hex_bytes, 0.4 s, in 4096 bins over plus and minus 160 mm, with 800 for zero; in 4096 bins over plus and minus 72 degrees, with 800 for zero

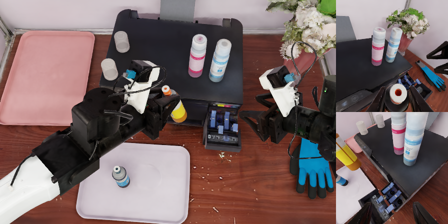R 191 575 310, -64 50 58, 71 12 69, 56. L 0 532 311, 70 27 66, 71 -22 -66, 32. Camera 830, 0 89 46, 100 0 0

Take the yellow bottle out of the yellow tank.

8CE7BA7DC95B87D71D3A3A0B86195A6738987D5D67
